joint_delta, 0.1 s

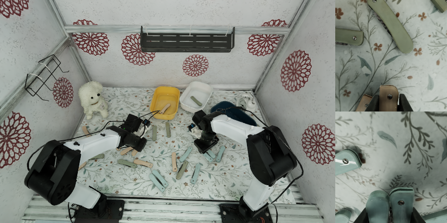R joints 27 103 68 -61 0 -9, 272 -160 40, -1 -4 -100, 60 -80 2, 46. L joints -24 88 46 -26 2 6, 295 159 43, 34 -22 -91, -53 -85 1, 23. Camera -102 6 792, 63 3 -77, 3 -100 -1

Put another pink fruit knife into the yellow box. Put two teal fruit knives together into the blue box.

R445473565435509481495 L507543626480524489496
